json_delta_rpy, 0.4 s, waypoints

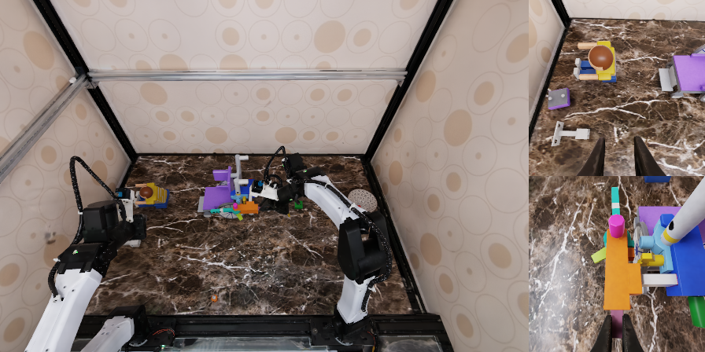R 351 -61 160, 2 69 -72, 100 1 4, 10. L 276 324 209, 75 4 -66, 6 -100 0, 27. Camera -109 -58 888, 64 -1 -77, 0 -100 1

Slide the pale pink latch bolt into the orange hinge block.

{"right": {"position": {"x": -0.9, "y": 0.1, "z": -0.9}, "rotation": {"roll": 0.0, "pitch": 0.0, "yaw": -0.5}, "grip": 0.27}, "left": {"position": {"x": 0.1, "y": 0.0, "z": 0.2}}}
